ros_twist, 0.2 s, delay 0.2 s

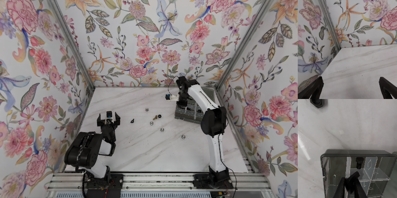R 463 -165 117, 15 4 -99, 97 -20 14, 16. L 361 329 143, 96 29 -5, 27 -94 -23, 95. Camera -126 57 890, 64 0 -77, 0 -100 0

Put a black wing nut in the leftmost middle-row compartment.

right_twist: {linear: {x: 0.017, y: -0.010, z: -0.098}, angular: {x: -0.01, y: 0.03, z: 0.01}}
right_gripper: {position: 0.000}
left_twist: {linear: {x: 0.000, y: 0.000, z: 0.000}, angular: {x: 0.00, y: 0.00, z: 0.00}}
left_gripper: {position: 0.095}
